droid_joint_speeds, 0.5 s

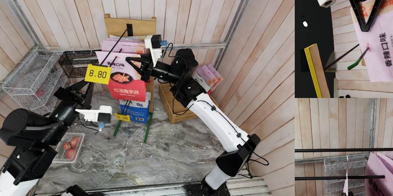R joints 32 95 108 5 -38 11, 345 22 570, 33 91 24, 94 -34 -1, 3. L joints -35 53 77 -5 0 107, 237 137 575, 77 -54 33, 43 7 -90, 2. Camera -94 -9 858, 66 -4 -75, -8 -100 -1

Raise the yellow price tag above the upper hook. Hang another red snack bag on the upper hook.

[-0.11, 0.14, 0.09, 0.15, -0.07, 0.08, 0.79, -0.03, 0.04, -0.47, 0.80, -0.13, -0.07, 0.98]
